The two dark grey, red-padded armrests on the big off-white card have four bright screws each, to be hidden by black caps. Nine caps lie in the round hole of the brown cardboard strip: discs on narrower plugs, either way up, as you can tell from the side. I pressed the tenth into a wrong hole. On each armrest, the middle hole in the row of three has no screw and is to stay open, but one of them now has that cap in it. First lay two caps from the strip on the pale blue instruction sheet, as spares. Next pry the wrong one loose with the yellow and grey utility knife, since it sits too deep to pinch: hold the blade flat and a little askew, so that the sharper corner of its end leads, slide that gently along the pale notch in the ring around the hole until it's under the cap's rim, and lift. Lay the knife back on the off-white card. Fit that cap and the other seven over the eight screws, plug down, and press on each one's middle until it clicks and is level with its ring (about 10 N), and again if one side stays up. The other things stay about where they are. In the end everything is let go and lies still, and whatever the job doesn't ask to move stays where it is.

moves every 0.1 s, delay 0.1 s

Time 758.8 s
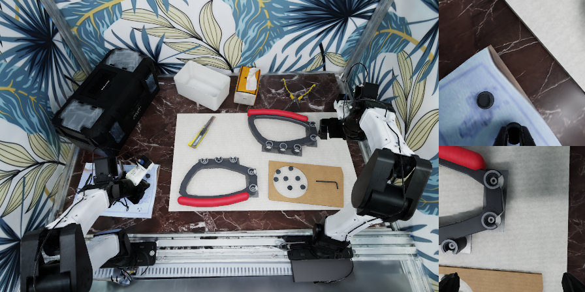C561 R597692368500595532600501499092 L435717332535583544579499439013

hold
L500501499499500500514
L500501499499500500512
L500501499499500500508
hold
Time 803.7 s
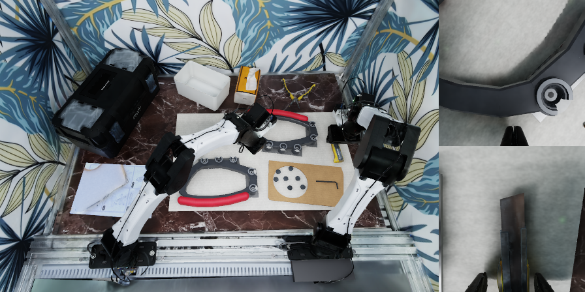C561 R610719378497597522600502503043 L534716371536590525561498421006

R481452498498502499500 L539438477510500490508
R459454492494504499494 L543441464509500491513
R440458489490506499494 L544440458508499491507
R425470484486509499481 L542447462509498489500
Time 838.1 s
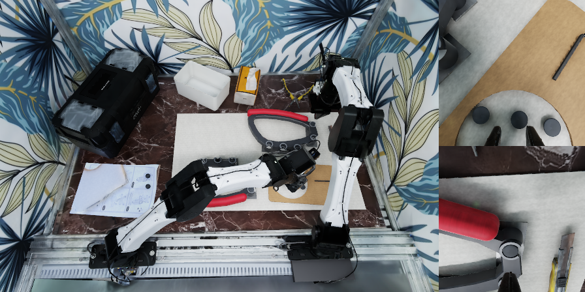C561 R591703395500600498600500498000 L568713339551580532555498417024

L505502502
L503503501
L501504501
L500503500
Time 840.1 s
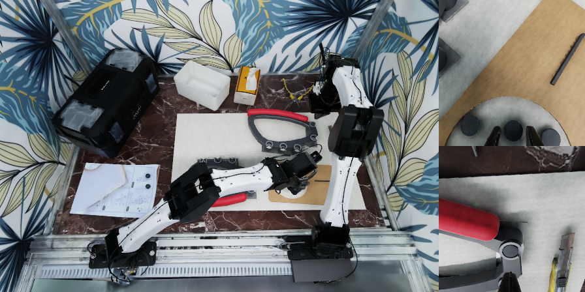C561 R591703395500600498600500498000 L570717338552579533554500416024

L502505502
L501504502
L500504501
L500503501
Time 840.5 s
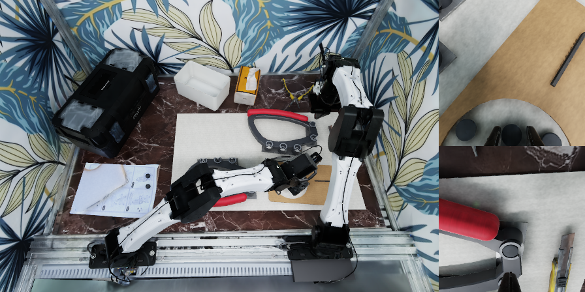C561 R591703395500600498600500498000 L571718338552578533554499416024

L500503501
L499504501
L498504500
L498504500
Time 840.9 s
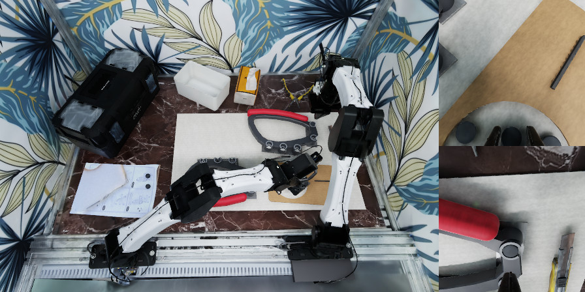C561 R591703395500600498600500498000 L571717339553578534555499416024

L497504500
L498502500
L498501500
hold
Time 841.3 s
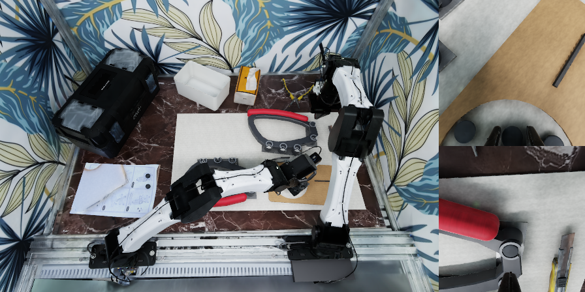C561 R591703395500600498600500498000 L571719339553578534555499416024

hold
hold
L500499500500500500486
L500499500500500500486
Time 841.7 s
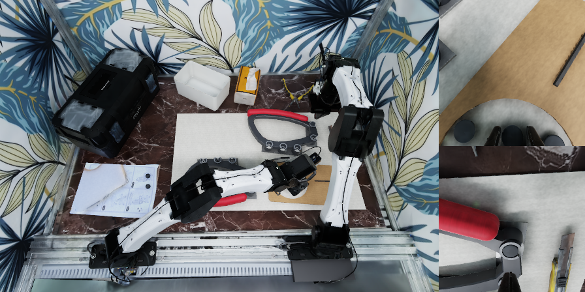C561 R591703395500600498600500498000 L571719339552578534555499417021

L500499500500500500492
L500499500500500500494
L500499500500500500494
L500499500500500500494
L500499500500500500504
hold
R499500498500500500514 L500495500
R498500496501499500505 L500491500
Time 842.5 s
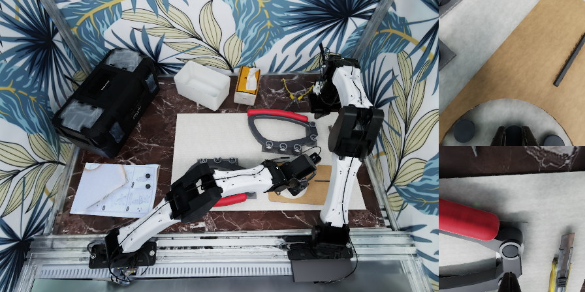C561 R591704394500600498600500498001 L571719339552578534555499417016

R494499490503498500500 L500484500
R490495488506497500500 L500478500
R484490483511495501509 L494467502
R480489482514494501509 L489457504
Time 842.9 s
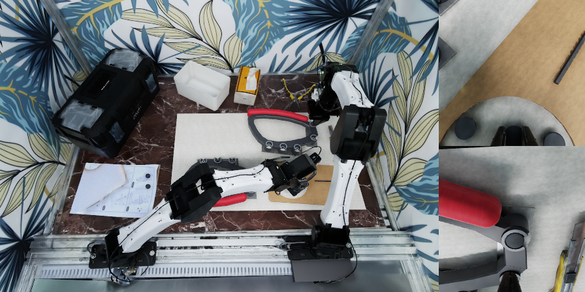C561 R589706388499600495600501499002 L570719338551579533555500417016

R476490477516492501512 L471447509
R472492477518490502507 L455438512502500496500
R468494473520489502512 L440446519502500496500
R466494470521488503508 L438456524503501494500
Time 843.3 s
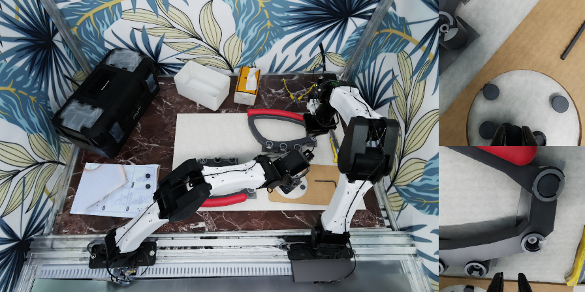C561 R582704373499600504600501505017 L559711339547582533556501417016

R462494466523487503505 L436470524502503493500
R460493465525487504500 L434479521502504494500
R460500466523488504500 L439482518502505493500
R462505469521489504500 L447480516503506492500
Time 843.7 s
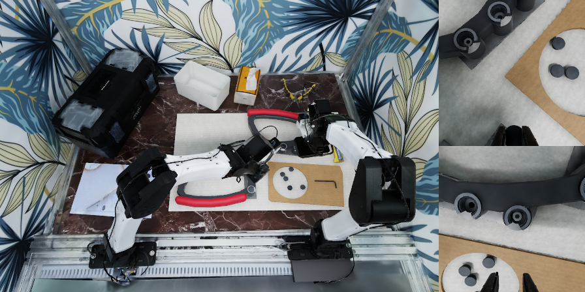C561 R571704354495598520598501519023 L532708346545583534560501420016

R468514477517493504500 L457483514504507492500
R473519482514496503500 L462489513504507492500
R482515493511499502500 L475491508504507493500
R488509502509501502500 L486491505504507493500
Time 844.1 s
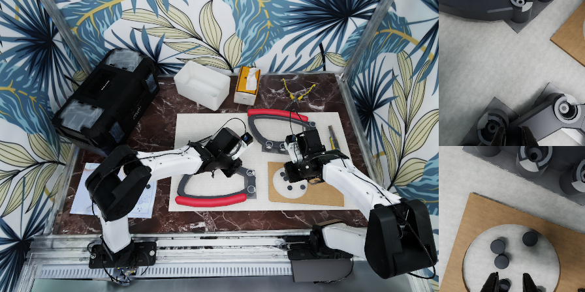C561 R561711340489594531595501530023 L513709351546582534560500420016

R495500511508503502500 L501485502504507493500
R497497513507503502500 L507481501504506493500
R498496511506502501500 L509480500504505494500
R498496509504501501500 L508481499503504494500
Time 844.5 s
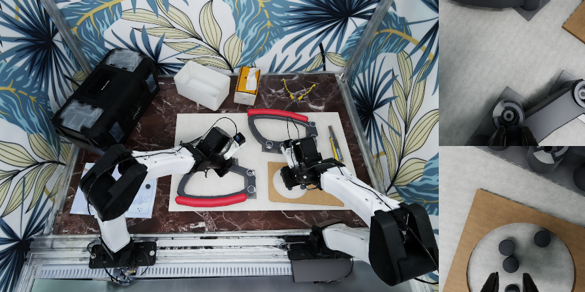C561 R559712339488593535596501529023 L509711352548581534558499419016

R499497507503500500500 L507482499503504495500
R499497507503500500500 L507482499503504495500
R499498506 L506485499503503496500
R499498505 L504491500501502497500
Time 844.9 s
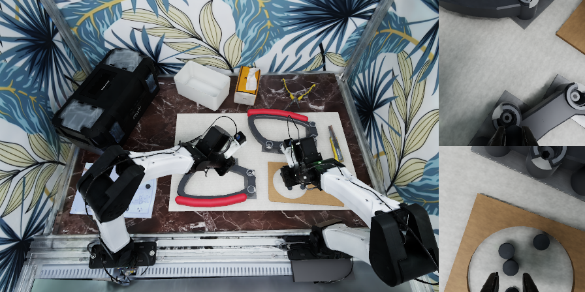C561 R559712340488592537596501529023 L510707352551579534557499418016

R499499503 L502498500
hold
L500502499
L500502500
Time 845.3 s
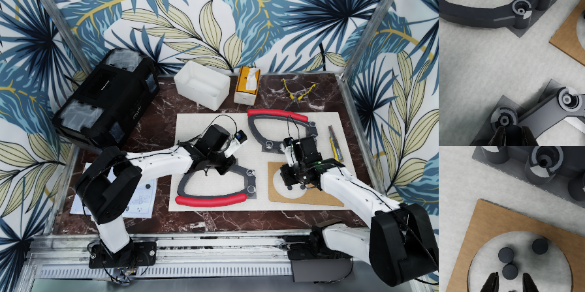C561 R558712341488591539596500529023 L511706352553578534555499417016

L499502500
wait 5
R498503504 L500504506
R495507508 L500506511
R494512510 L500508511
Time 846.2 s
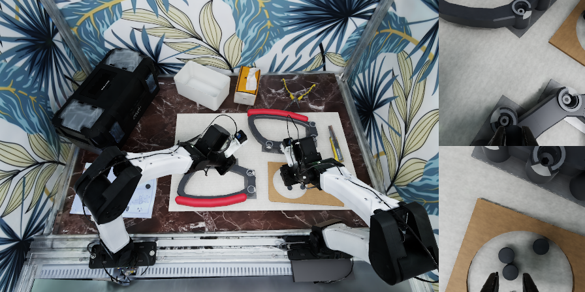C561 R558713341488592537596500529023 L511706352553578534555499417016

R493513512 L501509509
R495511510503501501500 L502508506
R497511507503501501500 L503506505
R500508503 L503505505
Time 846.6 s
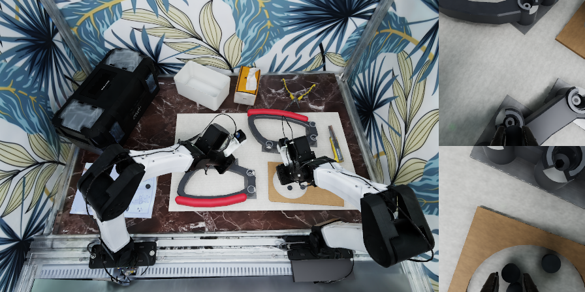C561 R556717344488592537596500529023 L511708353552578533556498417016

R501506500 L503506504
R501504499 L502506504
R502504498 L502507504
R502504496 L501509503
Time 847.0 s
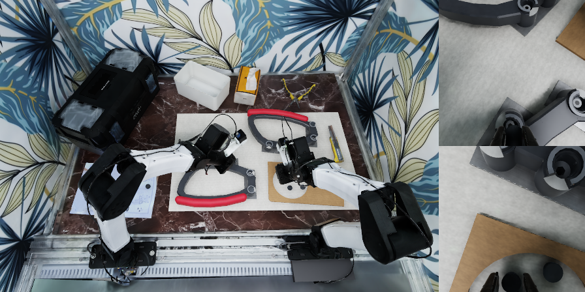C561 R556717345488591539596500529023 L511708354553578534555499417016

R502505496 L501510503
R502504496 L500510502
R501502498 L500510502
L499510501
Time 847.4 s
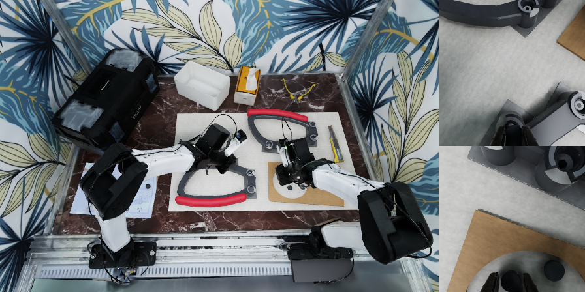C561 R556718344488592538596500529023 L512708354553577534555499417016

L499510501
L498510500
L498510500
L498510500
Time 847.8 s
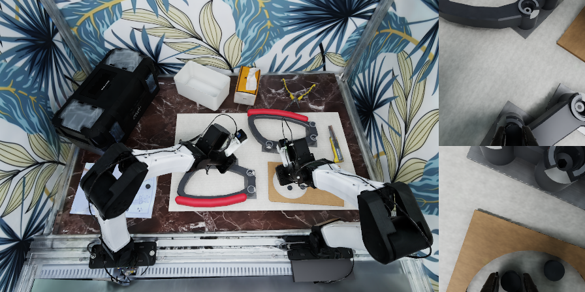C561 R556718344488592539596500529023 L512708354554577535555499417016

L498509500
L499505500
hold
hold
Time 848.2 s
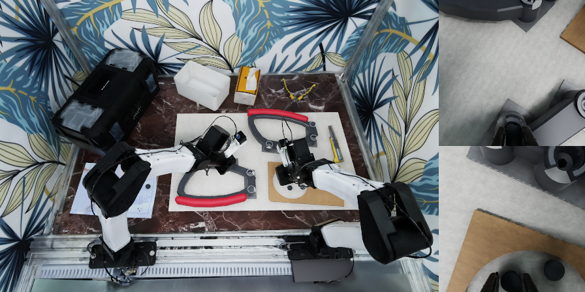C561 R556718344488592539596500529023 L511711354553578534555499417016

hold
hold
hold
R500500500500500500486 L499500500500500500514
R501500500500500500486 L499500500500500500508
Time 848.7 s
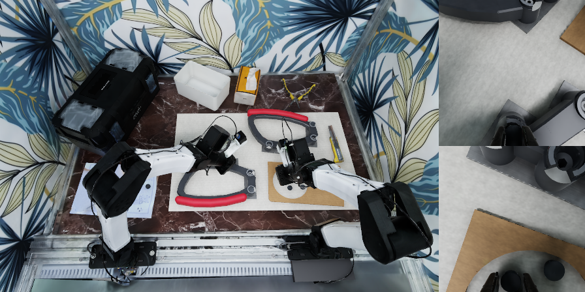C561 R556718344488592539596500529020 L512711354553578534555499417018

R500500500500500500492
R500500500500500500494
R500500500500500500494
R500500500500500500493
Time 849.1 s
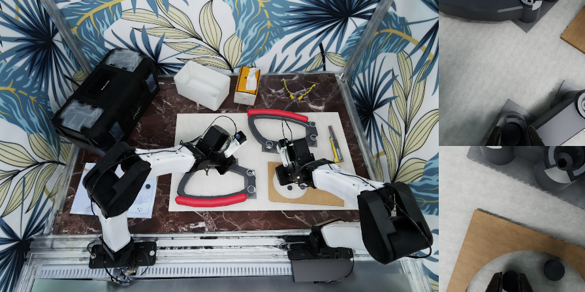C561 R556718344488592538596500529016 L511711354553578534555499417024

hold
L500494500
L501490500
R500496500 L500488500499500503500
R500492500 L500487500497500506500
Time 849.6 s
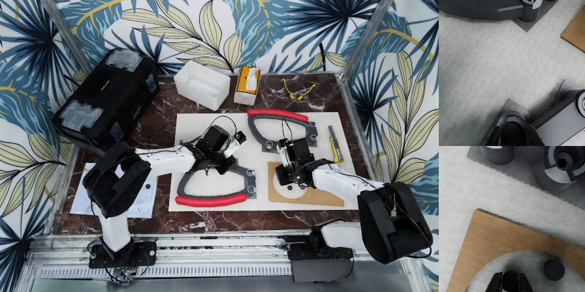C561 R556718344488592538596500529016 L511711354552578533555498417024

R501486500 L501486502493500512500
R502479501 L501489501490500518500
R508469511 L497498498486500523500
R513461519 L489510492483499528500
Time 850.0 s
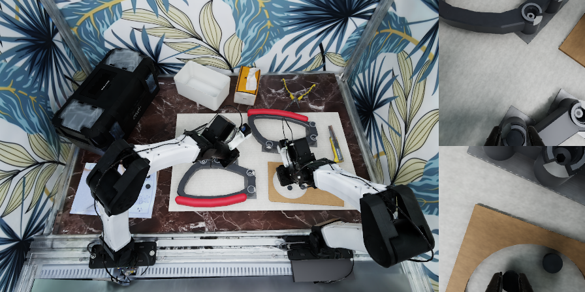C561 R557717343489592537596500529016 L514705358548583530555498417024

R526459530 L484515485482500529500
R533460535500497500490 L482514483482500529500
R541473541498495500490 L481510483484500528500
R543487544497493501490 L482506485485500527500
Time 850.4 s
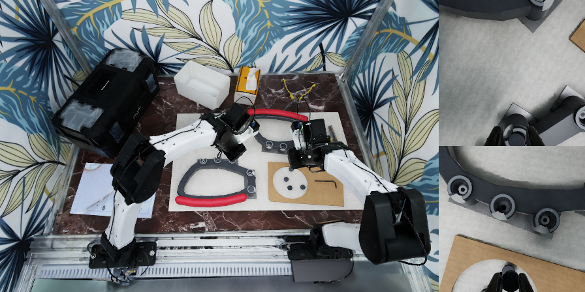C561 R567704355492591542597499523016 L515707359530594517556497417024

R541499542497492501490 L481505485486500525500
R537502541498491502490 L481504484486500523500
R529501538500491502490 L480504483488499521500
R525501536501492502490 L481503483490500518500
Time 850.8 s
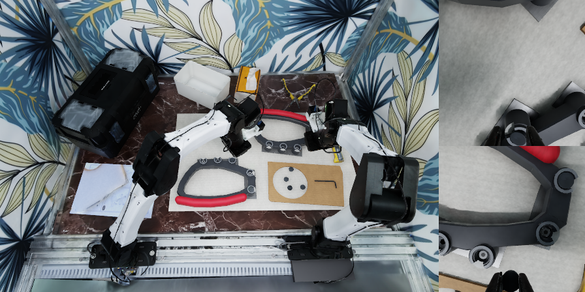C561 R582705370492592538597499522016 L515707359514599506556497417024

R516501526502493502490 L482505484493500515500
R509500518501494502490 L485506486495499512500
R502497510502495502490 L488505489496499509500
R499494509502495502490 L491503491497499507500
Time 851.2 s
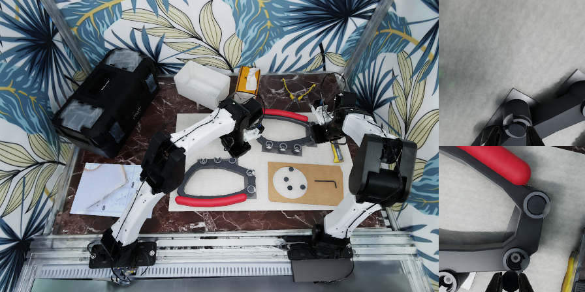C561 R588707377491592537597500525016 L513709357506600500555497417024

R498494506502496502490 L493501493498499506500
R499494506502497502490 L493500494499499506500
R499495505502497502490 L494499494499499505500
R499495505501498502490 L494500494499499505500
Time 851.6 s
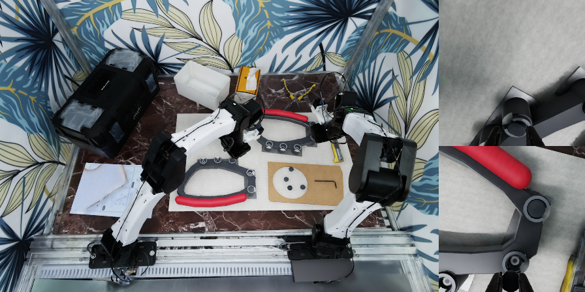C561 R588707377490592537596500527016 L512709357504600499556497417024

R499495505 L495500494499500505500
R499497503 L496500496499500504500
L497501498
R499502497 L497501499
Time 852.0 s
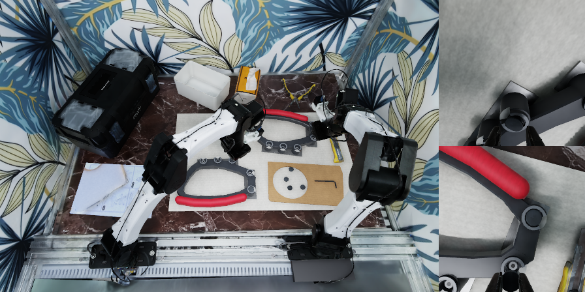C561 R588705380488591539596501528016 L511709355501600499556498417024

R499502498
R500501498
hold
hold
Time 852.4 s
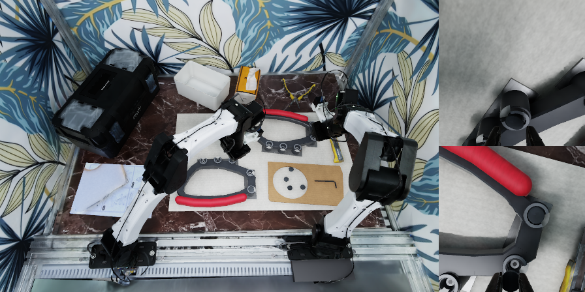C561 R588706379487592538596501529016 L511709355499600498556499417024

hold
R502503501 L500500501500500499476
R504505502 L500500501500500499476
R504507502 L501502499500500499492
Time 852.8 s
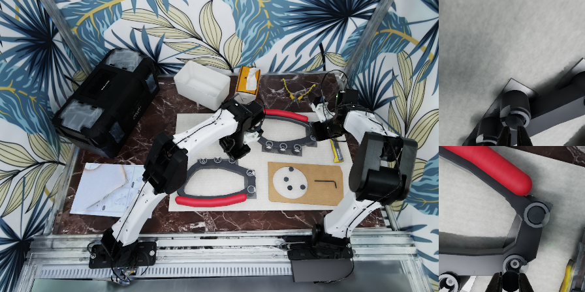C561 R588706379487592538596502529016 L511709355499600498556499417004

R503506502 L502505497
R501504503 L502505498
R500504503 L503503501
R500505503 L504502501
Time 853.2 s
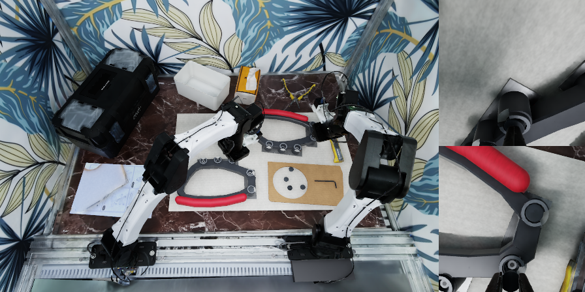C561 R589708379487592537596502528016 L510712354498600497556498417000

R500507501 L503506501501500499500
R500507500 L499519497498500502500
R500507500 L494533493495500505500
R499507499 L488548488492500509500
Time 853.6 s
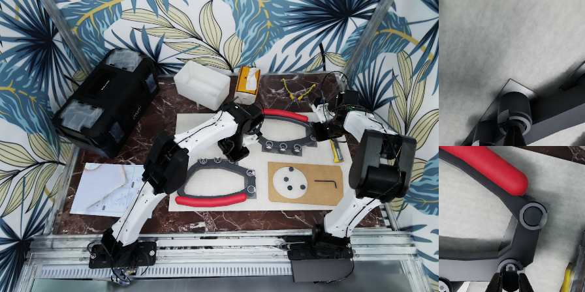C561 R589708380488592538596501528016 L510712354498600497556498417000

R499507499 L483561483489500513500
R499507498 L483559483489500512500
R499506499 L483559483489500512500
R499507499 L493529493495500505500
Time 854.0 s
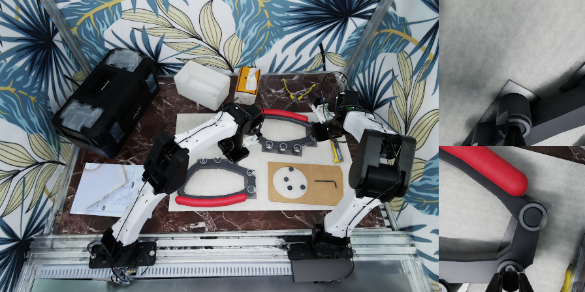C561 R589709380488592538596501528016 L510712354498600497556498417000

R499507499 L505499503501500498500
R499508498 L505493503502500498500
R499508498 L505487503
R499508498 L505481502
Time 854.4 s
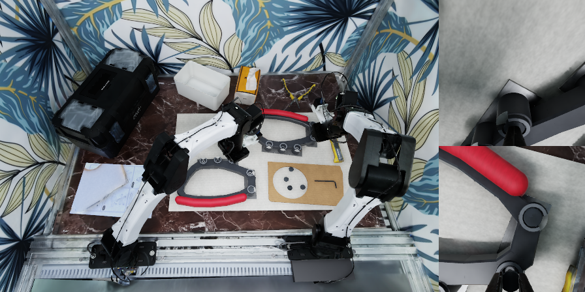C561 R589709380488592538596501528016 L510712354498600497556498417000

R499508499 L504478501
R499507499 L505482489
R499506498 L508487478
R499505498 L516492462
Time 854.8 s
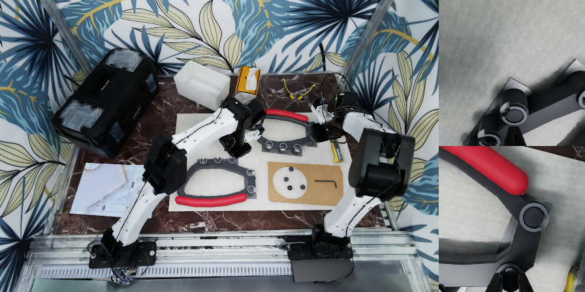C561 R589710380488592538596501528016 L512707354500600499556499417000

R499505498 L523492451
R499504499 L525492446
L528485448503498496500
L526480461504496494500
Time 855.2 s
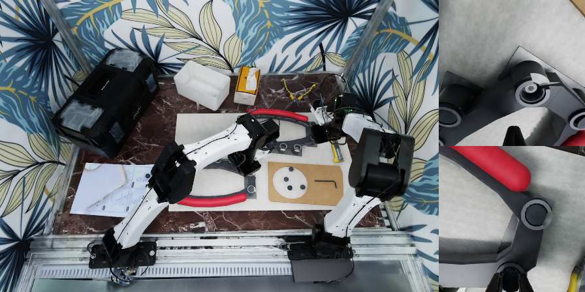C561 R589711379488592538596501528016 L519710338494600495553499415000

L522479471504495493500
L517486483504495494500
L511494490503496495500
L507498497503497495500
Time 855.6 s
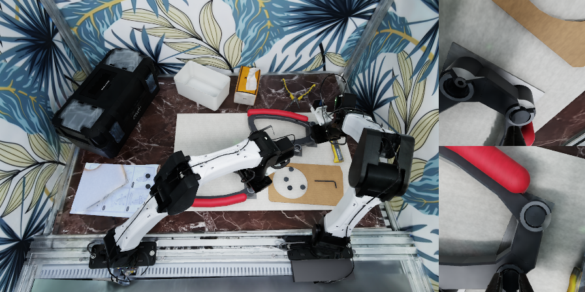C561 R589711379488592538596501528016 L525710326495600496554499416000

L505499500503498495500
L506493503503498495500
L506491503503499495500
L505491503502499496500
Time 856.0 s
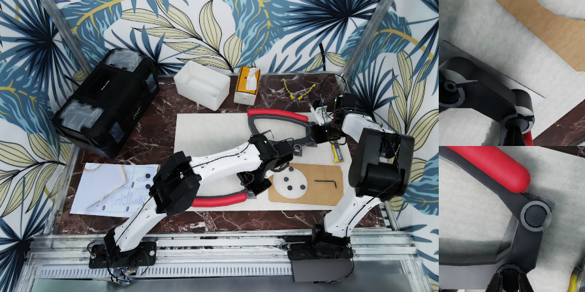C561 R589711379488592538596501528016 L525712326496600496556499417000

L505491503502499496500
L505491503502499496500
L506491503502500496500
L505491503502500496500
L504492503502500496500
L502492501
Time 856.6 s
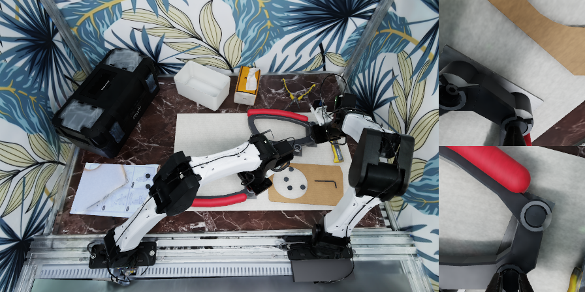C561 R589711379488592538596501528016 L526712326498600498556499417000

L500494500
L499497500
hold
L498501499
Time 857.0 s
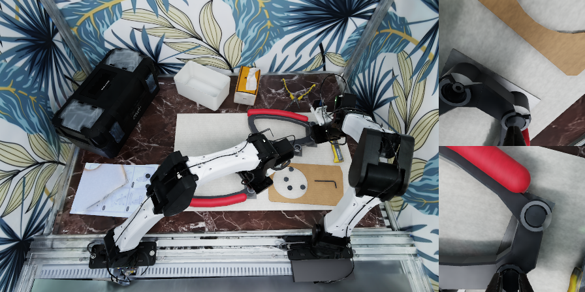C561 R589711379488592538596501528016 L527710327501600499556499417000

L498501499
L498501499
L498501499
L498501499
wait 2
R500500499500500500514 L500502500
R500500499500500500507 L501502500
R500495500 L501504500
R500490500 L502506500
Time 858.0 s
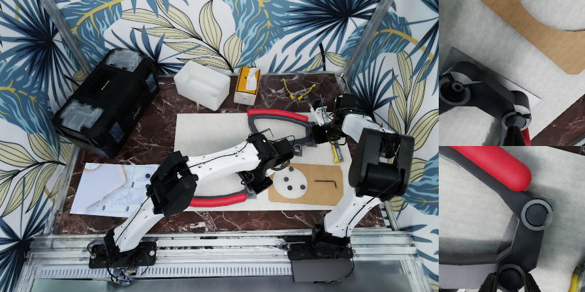C561 R589712379488592538596501528025 L526710326500600499556499417000

R500488501497499499500 L501509500500500501500
R501486502495499498500 L500513500499500502500
R502485505488500495500 L493530496497500507500
R503490503480500492500 L486547493495500512500
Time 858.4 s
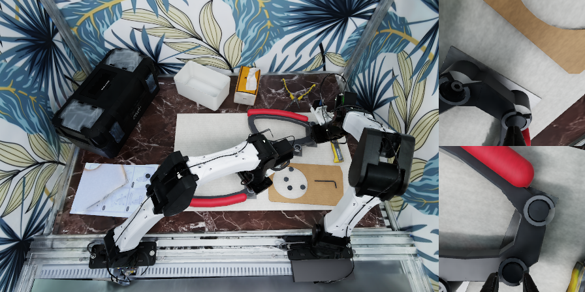C561 R589710379487593534596503529023 L526710326500600498556499417000

R502497499474500491500 L477565488492500517500
R502500491471501490500 L471576485490500520500
R503500485474502491500 L472573486491500519500
R504499482477503492500 L472572486491500519500
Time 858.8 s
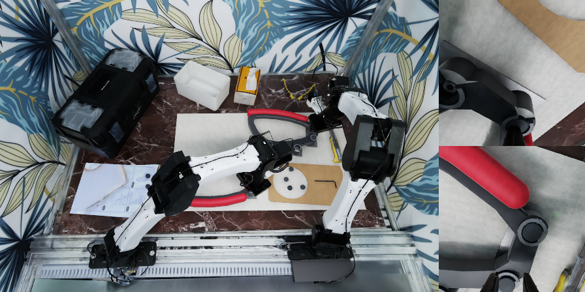C561 R589709384493599516595502531023 L525712326497600497556499417000

R504499483484502494500 L491534495496500508500
R504501486489502495500 L509498503501500497500
R503500490493502496500 L508493503501500497500
R502499494496502497500 L508487503501500497500
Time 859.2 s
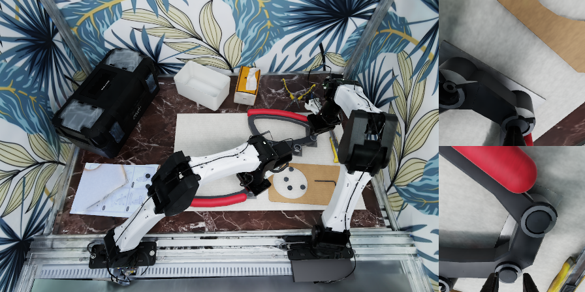C561 R589710380497600501595502530023 L525712326497600497556499417000

R502497497498502497500 L508482503501500497500
R502496499498501497500 L506480502
R502496499498501497500 L506480502501500498500
R501496499499501497500 L507480501501500498500
